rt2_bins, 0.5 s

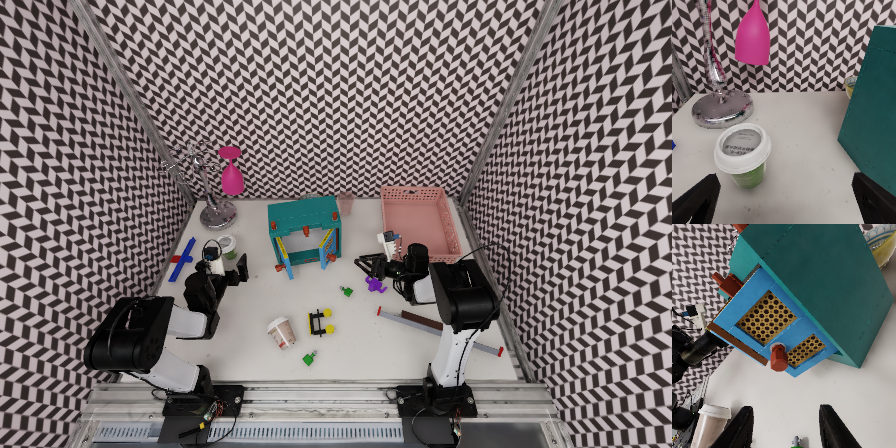R 367 -121 108, 38 91 -14, 64 -37 -67, 46. L 376 297 118, 99 -4 -16, -4 -100 1, 93. Camera -119 -55 878, 64 1 -77, 0 -100 -1

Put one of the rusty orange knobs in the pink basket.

0 129 130 125 132 132 135 131 128 128 128 128 128 128 2
